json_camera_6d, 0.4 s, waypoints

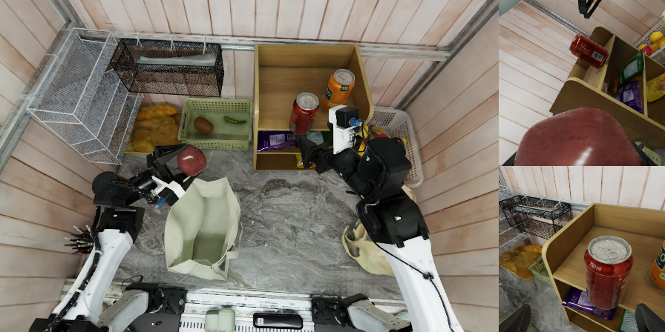R 155 -79 575, -44 -68 59, 90 -37 24, 87. L -152 -16 629, 87 -48 12, 31 72 62, 78. Camera 930, 0 -42 -91
{"right": {"position": [0.155, -0.079, 0.575], "rotation": [-0.059, -0.637, -0.769, 0.897, -0.371, 0.239], "gripper": 0.087}, "left": {"position": [-0.152, -0.016, 0.629], "rotation": [0.381, 0.500, -0.778, 0.312, 0.722, 0.618], "gripper": 0.078}}

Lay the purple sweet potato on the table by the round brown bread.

{"right": {"position": [0.170, -0.096, 0.579], "rotation": [-0.112, -0.720, -0.685, 0.954, -0.272, 0.129], "gripper": 0.088}, "left": {"position": [-0.246, -0.013, 0.659], "rotation": [0.514, 0.025, -0.857, 0.598, 0.706, 0.379], "gripper": 0.074}}
